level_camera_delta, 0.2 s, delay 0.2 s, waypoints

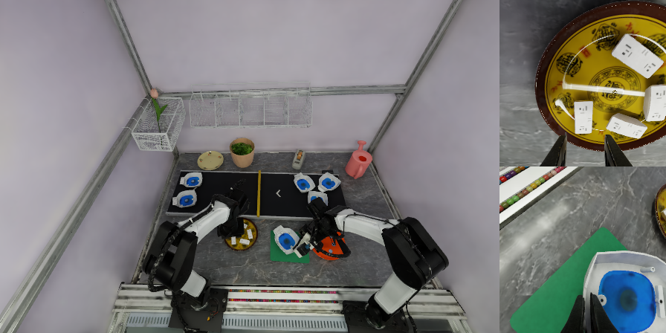R 163 842 280, -64 72 -26, -61 -28 74, 7. L -96 836 333, 0 100 -1, 100 0 9, 32. Camera 894, -2 76 65, 100 3 0

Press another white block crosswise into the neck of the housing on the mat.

R500500488495499503493 L500500500501500499501
